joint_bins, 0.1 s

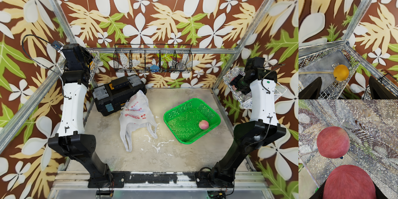R joints -17 115 135 -72 14 30, 451 -492 310, 48 -41 -77, -76 -64 -13, 55. L joints 8 104 124 -29 -23 -32, 503 441 482, 85 51 -14, 51 -72 48, 76. Camera -50 65 802, 63 0 -77, 0 -100 0

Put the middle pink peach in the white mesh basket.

127 130 129 128 127 128 38 128 128 128 128 128 128 210
